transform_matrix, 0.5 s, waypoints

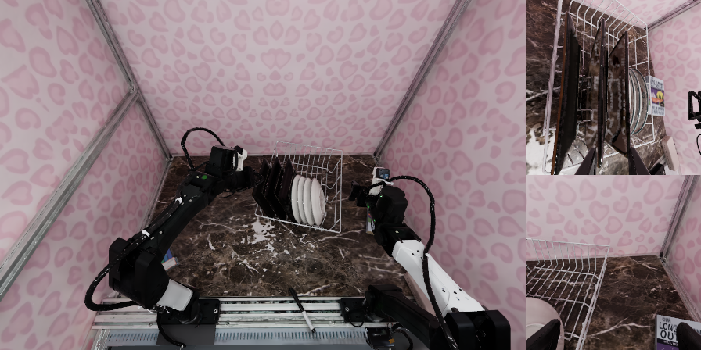R 358 -321 241, 95 -13 -29, -13 -99 2, 93. L 362 72 270, 45 -67 -58, -19 -71 67, 26. Camera -115 55 876, 64 0 -77, -1 -100 -1
right matrix: 0.286 -0.130 0.949 0.358 -0.014 -0.991 -0.131 -0.321 0.958 0.024 -0.285 0.241; gripper: 0.093
left matrix: 0.871 -0.193 0.453 0.362 0.192 -0.714 -0.673 0.072 0.453 0.673 -0.584 0.270; gripper: 0.026

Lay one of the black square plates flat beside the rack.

right matrix: 0.285 -0.130 0.950 0.358 -0.014 -0.991 -0.131 -0.321 0.958 0.024 -0.285 0.241
left matrix: 0.869 -0.196 0.455 0.361 0.191 -0.715 -0.672 0.036 0.457 0.671 -0.584 0.210; gripper: 0.028
